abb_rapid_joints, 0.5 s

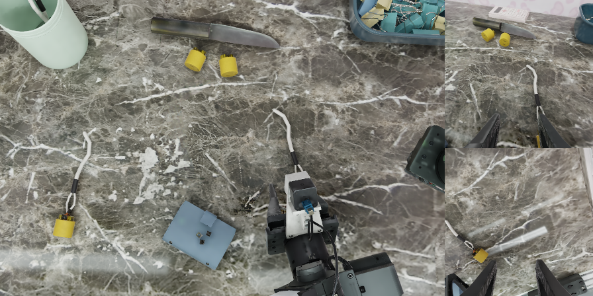R joints 4 87 79 -73 5 32, 296 -301 172, 15 -8 -99, -49 -87 0, 44. L joints -74 133 104 -49 -59 -78, 268 -113 93, 85 13 -51, 17 -98 3, 44. Camera 225 4 768, 16 -2 -99, -1 -100 2
T_ROB_R: MoveAbsJ [3.6,87.4,78.9,-72.7,5.2,32.1], vmax, fine, tool0;
T_ROB_R: g_MoveTo 43.6;
T_ROB_L: MoveAbsJ [-73.9,133.3,104.4,-49.0,-59.1,-78.1], vmax, fine, tool0;
T_ROB_L: g_MoveTo 43.6;

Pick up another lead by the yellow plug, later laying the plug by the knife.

T_ROB_R: MoveAbsJ [3.6,87.4,78.5,-72.5,5.1,32.3], vmax, fine, tool0;
T_ROB_R: g_MoveTo 43.9;
T_ROB_L: MoveAbsJ [-78.9,149.4,124.5,-66.3,-63.8,-88.9], vmax, fine, tool0;
T_ROB_L: g_MoveTo 44.3;
